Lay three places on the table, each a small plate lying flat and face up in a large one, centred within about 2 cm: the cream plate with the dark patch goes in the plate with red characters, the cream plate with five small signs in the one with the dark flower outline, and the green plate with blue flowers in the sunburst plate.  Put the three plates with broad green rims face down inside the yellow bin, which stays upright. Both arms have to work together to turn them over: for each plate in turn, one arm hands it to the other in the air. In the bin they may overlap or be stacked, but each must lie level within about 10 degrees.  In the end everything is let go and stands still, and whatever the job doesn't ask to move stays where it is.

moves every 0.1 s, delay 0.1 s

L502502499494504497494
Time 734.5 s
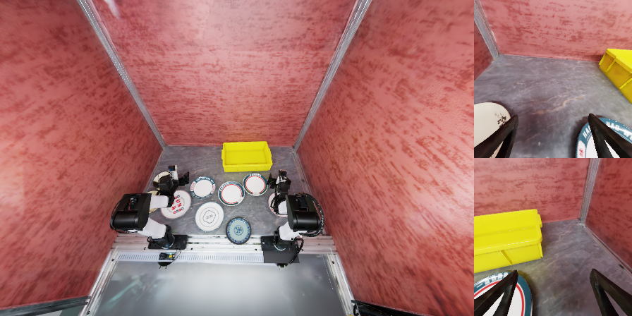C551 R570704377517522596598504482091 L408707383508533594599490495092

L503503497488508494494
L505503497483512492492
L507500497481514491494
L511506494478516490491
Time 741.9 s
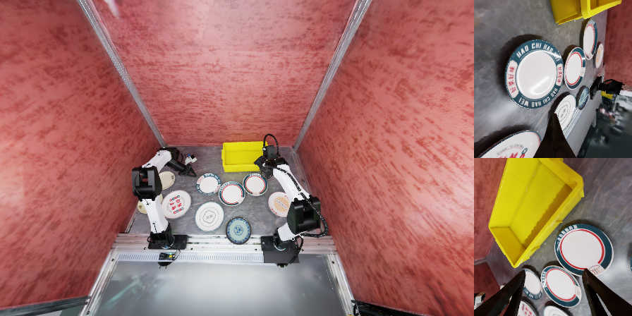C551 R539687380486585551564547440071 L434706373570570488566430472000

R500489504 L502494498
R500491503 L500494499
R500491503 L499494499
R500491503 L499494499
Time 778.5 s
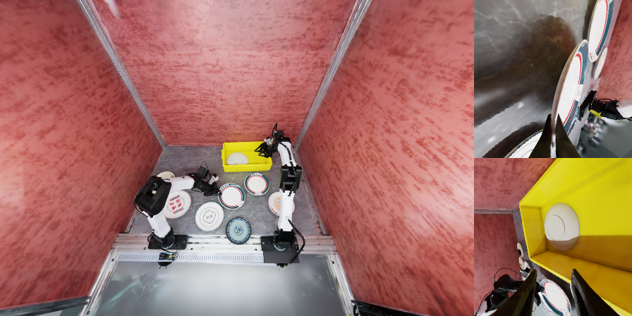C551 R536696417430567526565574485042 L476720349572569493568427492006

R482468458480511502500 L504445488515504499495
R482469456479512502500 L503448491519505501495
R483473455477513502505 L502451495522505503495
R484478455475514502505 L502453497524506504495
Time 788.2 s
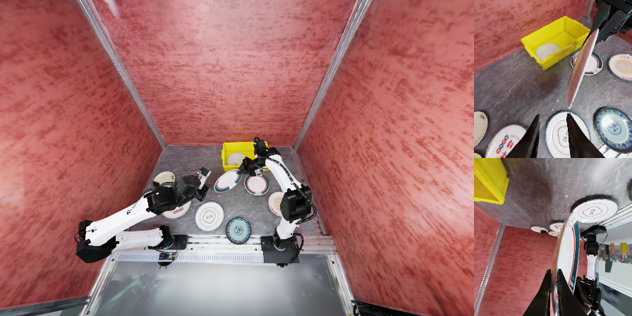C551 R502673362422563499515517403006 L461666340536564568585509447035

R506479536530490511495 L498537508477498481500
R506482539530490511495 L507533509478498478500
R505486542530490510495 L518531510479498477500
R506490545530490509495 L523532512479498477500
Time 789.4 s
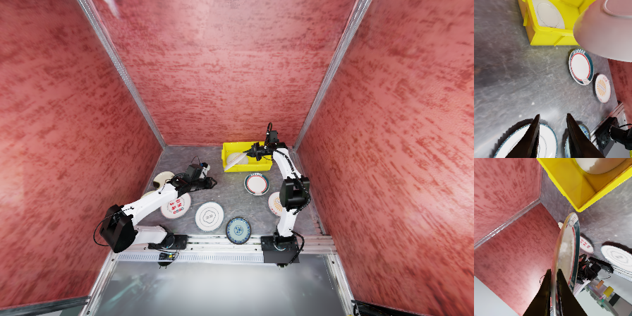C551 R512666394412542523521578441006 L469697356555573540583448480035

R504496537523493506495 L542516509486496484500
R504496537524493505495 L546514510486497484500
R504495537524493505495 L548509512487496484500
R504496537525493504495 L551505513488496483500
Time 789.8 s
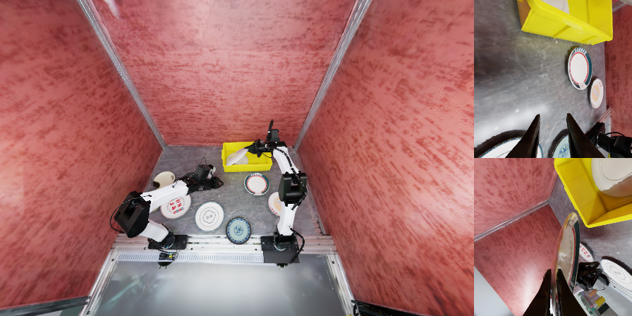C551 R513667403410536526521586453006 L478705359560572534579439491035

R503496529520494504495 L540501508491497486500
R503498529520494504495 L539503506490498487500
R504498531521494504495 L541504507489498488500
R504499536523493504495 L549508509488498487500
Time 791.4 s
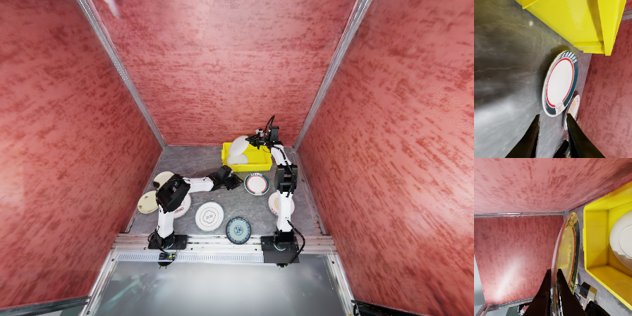C551 R516673428407519530519598496006 L510719369574562528560421516035

R498523506504498501495 L510511494496503498500
R498521506505498501495 L510511494496503498500
R498518505504498501495 L510508494496503498500
R499514504504498501495 L509505493496503498500
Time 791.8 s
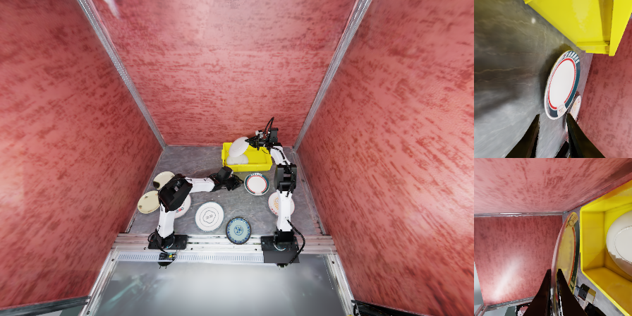C551 R516676429407519530519598497006 L511722369574562527560421516035

R499513504503498501495 L508503493496503498500
R499513503503498501495 L508502493496503498500
R499513503502498501495 L508502493497503498500
R499513503502498500495 L507503493497503498500
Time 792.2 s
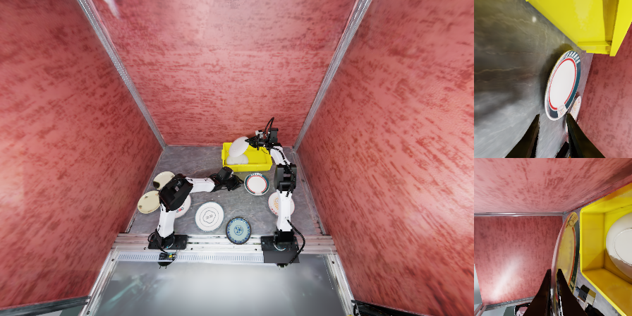C551 R516677429406518530518598498006 L511722369574561527559421517035

R499512502 L506503494497503499500
R499508501 L504502496498502499500
R500501501503499500495 L502501499
R500496500503499500495
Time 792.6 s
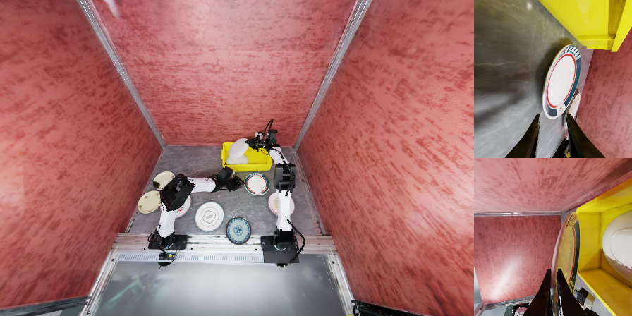C551 R516680430406518529518598498006 L513722367576560524558420517035

R499497500
hold
hold
hold
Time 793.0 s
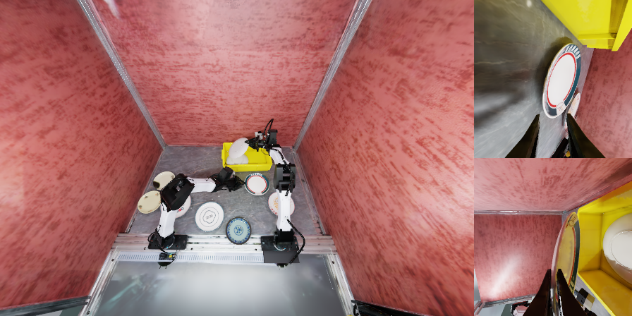C551 R516680430406517529518598500006 L513722367576561523558420517035

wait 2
R492511501501501493495
R483524502501502486495
R485523502500503487495
R480533500499503484495
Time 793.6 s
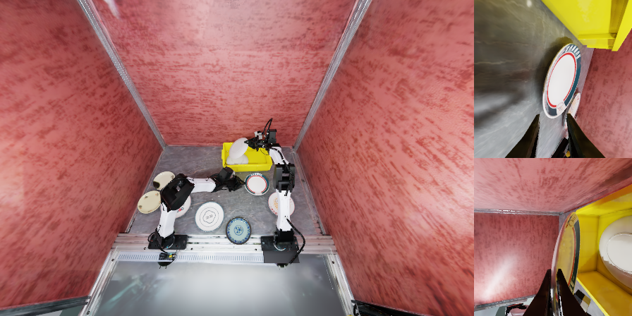C551 R513683430407523530525597503006 L513722367576561523558420517035

R479540500498504481495
R485544503499505483495
R490546503499504486495
R498542502499503490495
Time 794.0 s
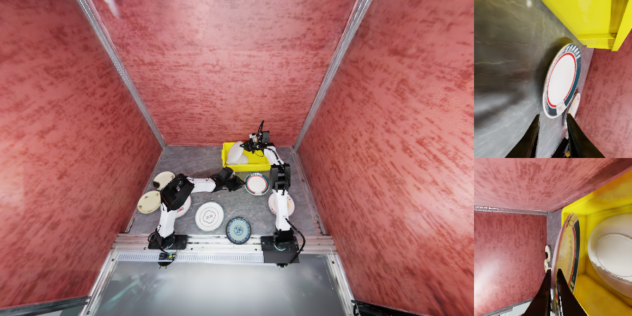C551 R506692430412536531539592503006 L513722367576561523558420517035

R502541501498503494495
R503534501498503496495
R503525501499502497495
R507529502497503494514
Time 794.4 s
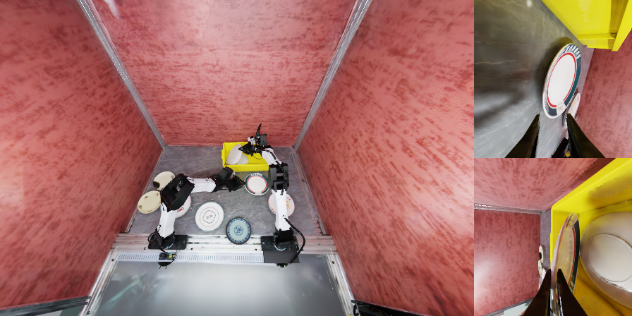C551 R505698430412537530540591504006 L513722367576561523558420517035

R511536502497504491512
R515542502496504488520
R517542500496503487511
R521540500496503487512
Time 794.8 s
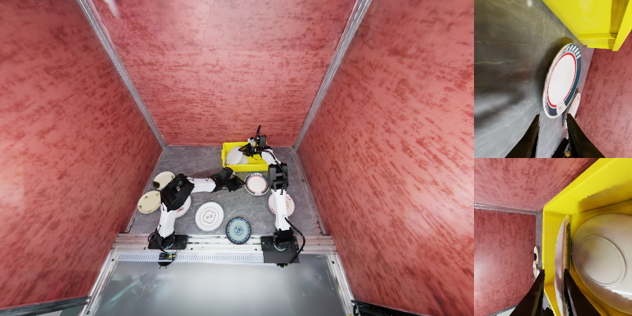C551 R507706430415543531547588504027 L513722367576561523558420517035

R523536500496503487507
R518527500497503489500
R516524500497502490508
R515521500498502490508
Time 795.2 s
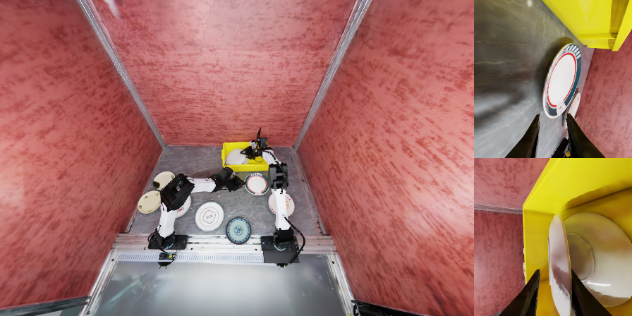C551 R511713430420551531554584503037 L513722367576561523558421517035

R516522500498502490500
R515520499497503492500
R514519499497503492514
R513518500497503492514
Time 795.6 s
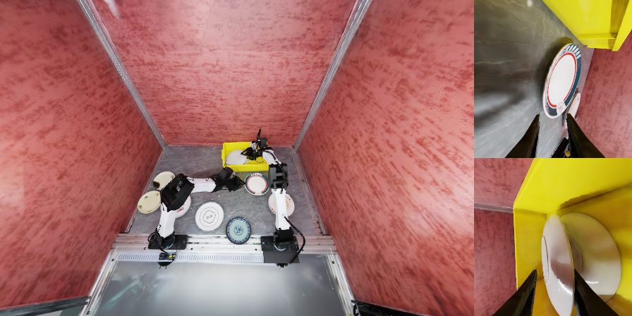C551 R513716430422554531558581504045 L513722367576561523558421517035

R512519499496502491507
R512520499496502491500
R512520498496502491500
R511518497496503492500
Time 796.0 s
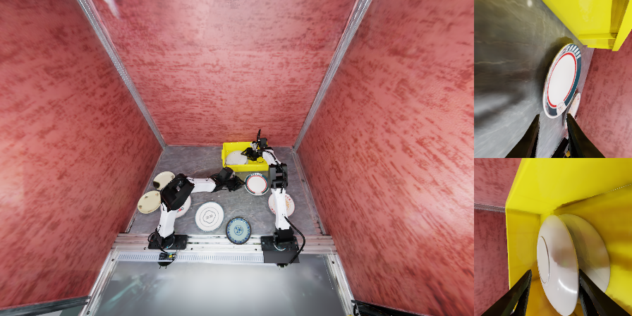C551 R515719431426559531563577505055 L513722367576561523558421517035

R510515498496503493500
R508512498496502495500
R507511498496502496500
R506510498497502497500
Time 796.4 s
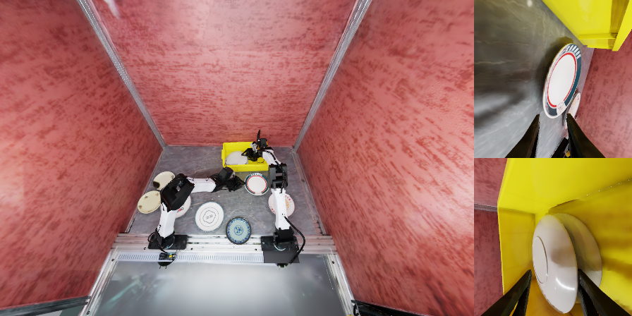C551 R516720431428561532566575504055 L513722367576561523558421517035

R506510497496502497500
R506509497497502497500
R505507497497501498500
R503505498
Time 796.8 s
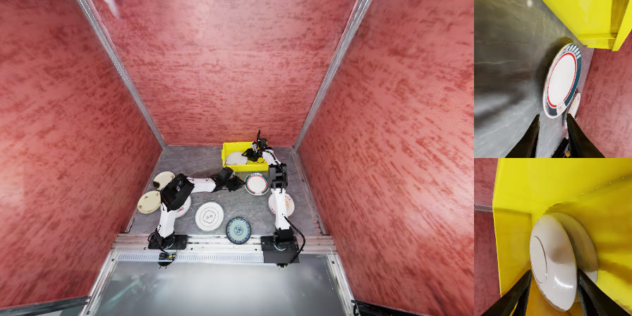C551 R517721430430564531567574502055 L513722367576561523558421517035

R502504498
hold
hold
hold
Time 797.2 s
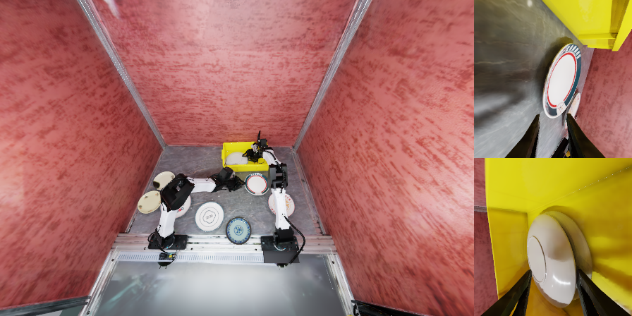C551 R518722430430565531568573500055 L513722367576561523558421517035

hold
L501508499
L503515498500501501500
L504521499
L506521499
L507515501
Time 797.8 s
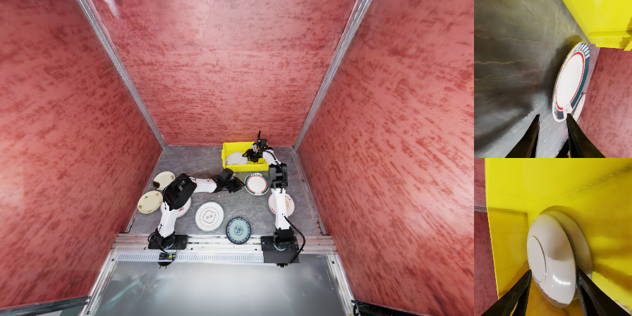C551 R518722430430565531568573501055 L513729366574563521560423519035

L509510503503500498500
L511509504502500498495
L511512503501500499495
L513513503500499501493
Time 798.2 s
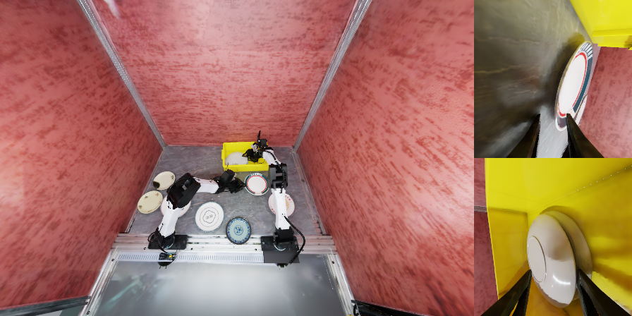C551 R518722430430565531568573501055 L516730368577560522558420516033

L514513502
L515513502498499502495
L514513501497499502500
L507512500496498503500
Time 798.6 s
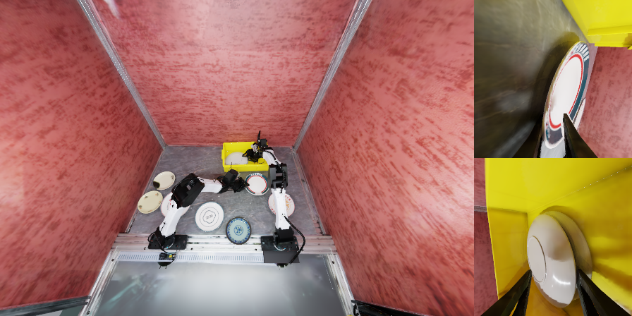C551 R518722430430565531568573501055 L523731370578558523557419513025

L501512498496498503500
L497512496496498503476
L496512495497499503476
L498508496498499502492
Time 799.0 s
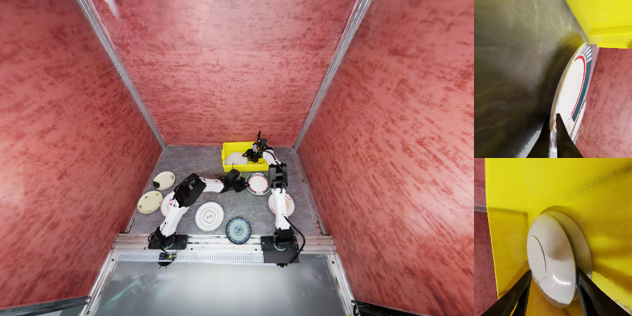C551 R518722430430565531568573501055 L524732371578559523557419514006

L496509495497499503495
L496510495497499503495
L496510495497499503495
L495507495497499503495
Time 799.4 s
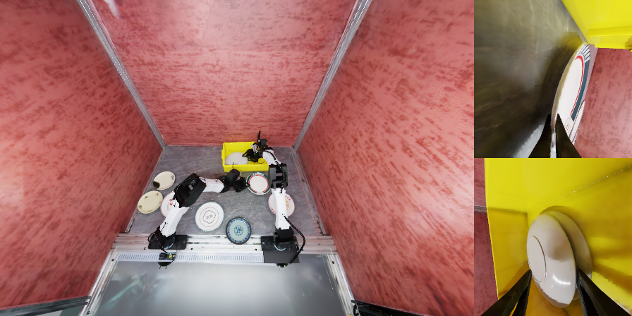C551 R518723430430565531568573501055 L525731371578558523557419515006

L494504495497499503495
L493501495498499503495
L492497495498500503495
L487484490499500499495
L482470485500500496495
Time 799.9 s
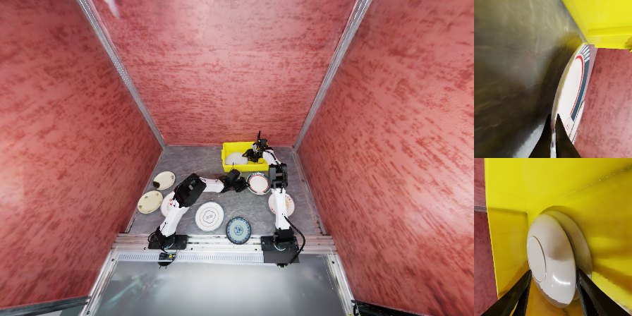C551 R518723430430565531568573501055 L524731370578558524557419515006

L480462483501500493495
R504499501 L483453485503500491496
R509500501 L488442490506500487496
R512500501 L493436494509501485496
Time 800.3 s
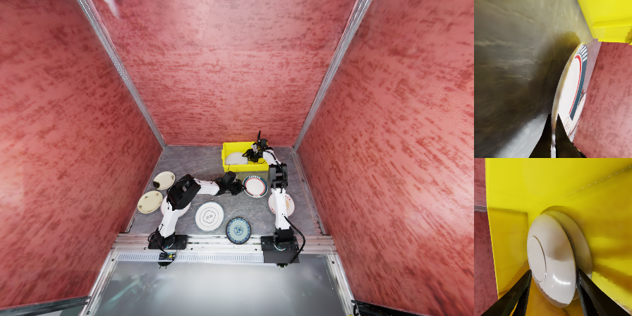C551 R518722430429564531567574501055 L515729362576561522558421519005

R517500501 L497428499515501487496
R520501501 L501423502521502489496
R521499501 L501424505526502495496
R521497501 L499430505529502501496
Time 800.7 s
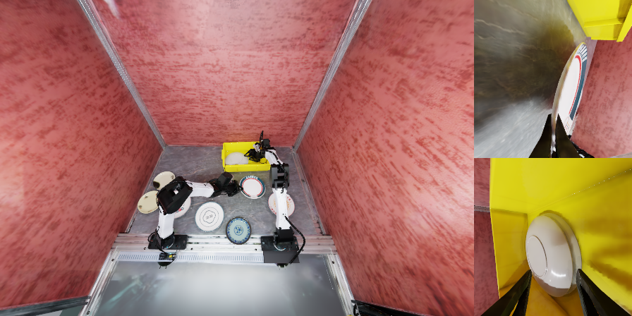C551 R523721430429563531567574502055 L511720360576560527558420515005

R521488499498501499490 L497438504530502506496
R521481497497501499490 L494444504531501509496
R520472491497501499490 L493448506529500509496
R519465487497500498495 L493448508528500508496
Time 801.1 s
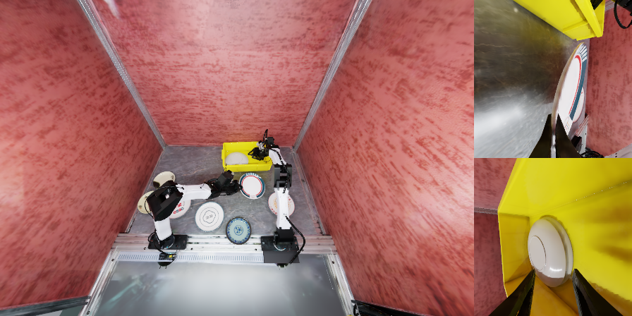C551 R529716431429562533566575502044 L509712357568564537569428497005

R516467484496500498500 L495450510525500505496
R514454482 L496449511524500503496
R513444480 L498447511524500502496
R514438476 L499444510525500502496
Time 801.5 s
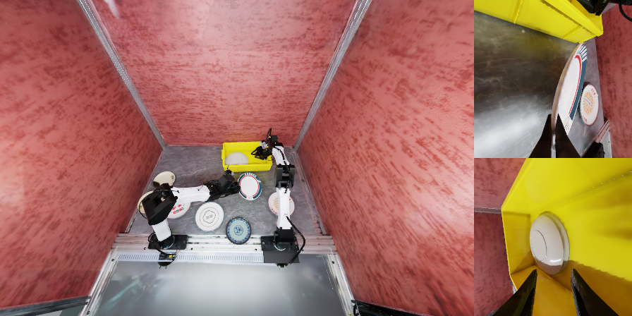C551 R534711427429564529567574498041 L505710356558568546580441486005

R511448481 L502445510521500498496
R508452478500502499500 L502445511521500498496
R506457474498503498500 L501444511522499498496
R505455469496504498500 L501442510524499500496
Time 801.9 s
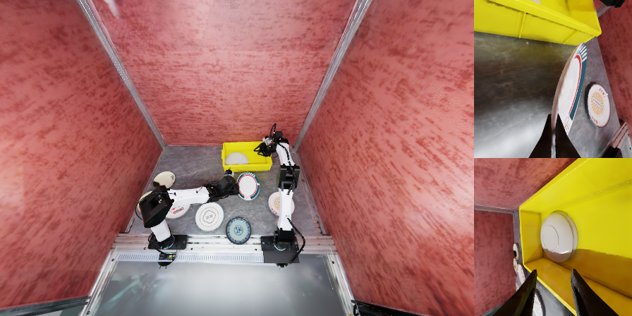C551 R536699423429563531567574500041 L504708356552568552584450480005

R501452467495508498504 L501439509524499500496
R497452465494511497500 L500439510524499500496
R494456463492514496500 L499439511524499500496
R497467476495512496500 L501443512521499497496
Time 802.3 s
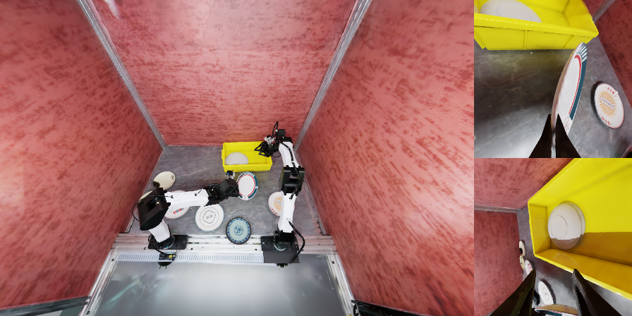C551 R536685412431565532566574492045 L502704354545565561589466471005

R493472476495513495500 L501443511521499497496
R492475474493514495500 L500442511521498497496
R490473468491516495500 L499441509522498498496
R493472476495514495500 L500444509519498496496
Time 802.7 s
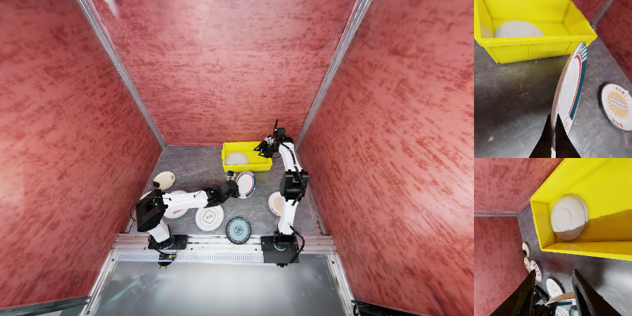C551 R533679405435568534567572482045 L500701354540562567591476467005

R494471473494515495500 L499444509520498496496
R495474470492517495500 L497445509521498498496
R493475464490518494500 L497444507522498499496
R495480470492515495500 L498447507519498496496
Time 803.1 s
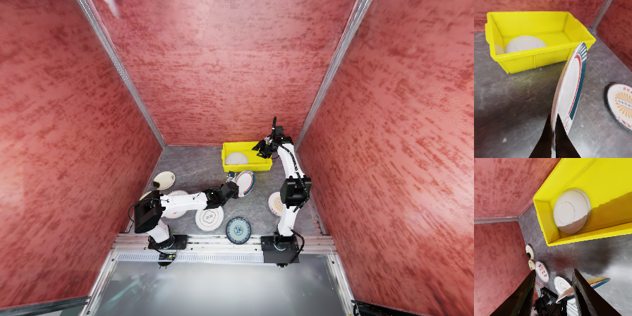C551 R528670397441572538566569470045 L499696354535557575593491463005

R496479468492516495505 L496447508519498496496
R497481466490518495505 L495448508520497497496
R495481461488520494500 L494446506522497499496
R497484468491516495500 L496449506519497496496
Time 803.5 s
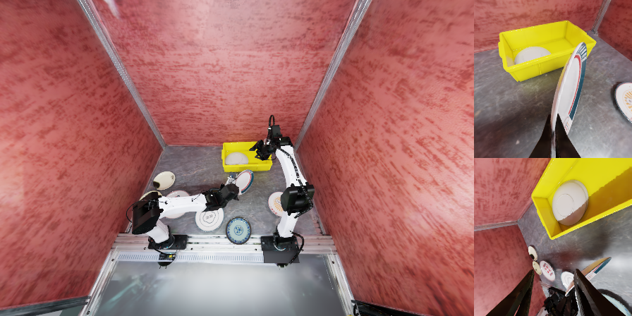C551 R523663388447576539563565459049 L497693354531551580592504462005

R499482467492517495500 L495448506519497496496
R500481466492519494500 L494447506520497496496
R498479463492520494500 L493447505520497497496
R499479468494517495500 L495449505518498495496
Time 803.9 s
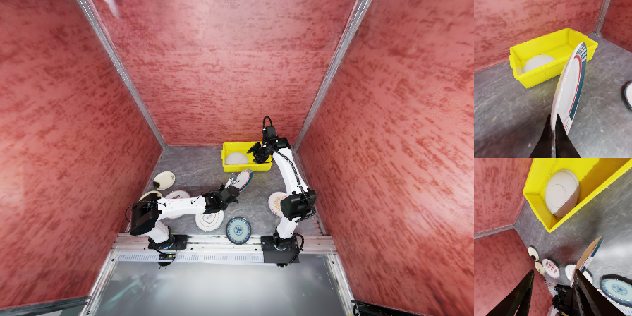C551 R519661380453580537560560447049 L496690353527545585591516462005

R503480472496516495500 L495450505517497493496
R507484477496516495500 L495451505516497492496
R506487478496515495500 L495453504515497492496
R505487479497513495500 L495453504514497491496
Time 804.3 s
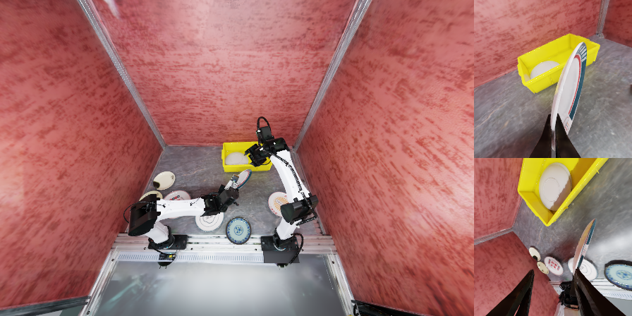C551 R516657373458583537555556438049 L495687353525539589589526463005

R507487481498511495500 L496454505513497490496
R509486484499510496500 L496455504512497490496
R509486485500510496500 L496457504511498489496
R508487485500509496500 L496458503511498489496
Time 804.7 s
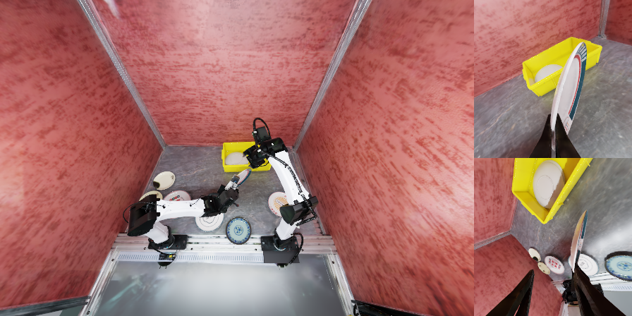C551 R514656368461585535552552432049 L494685353523535591588533465005

R507487485501509496500 L496458503511498489496
R508487486501508496500 L497458503510498488496
R510488489502507496500 L497459503509498487496
R511488492502506496500 L497460503508498486496
